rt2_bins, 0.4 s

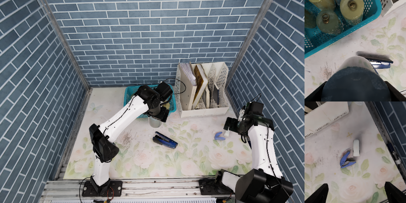R 244 -414 173, 37 -17 -91, -42 -91 0, 90. L 308 16 233, 30 -9 -95, -42 -91 -4, 81. Camera -125 29 883, 63 1 -78, -1 -100 -2

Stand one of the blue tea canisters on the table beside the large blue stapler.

0 128 128 128 128 128 128 0 104 100 123 129 129 100 67
